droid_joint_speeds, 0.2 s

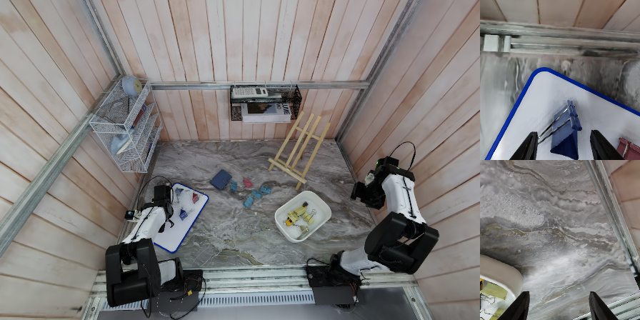R joints -30 85 71 -67 0 0, 248 -450 139, 13 -8 -99, -50 -86 0, 60. L joints 10 72 36 -38 -31 -77, 213 432 56, 13 55 -83, 99 -2 14, 48. Camera -121 65 884, 63 -2 -78, -3 -100 0

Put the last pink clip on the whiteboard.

[0.00, 0.00, 0.00, 0.00, 0.00, 0.00, 0.36, 0.01, -0.01, -0.01, 0.01, 0.01, 0.01, 0.48]
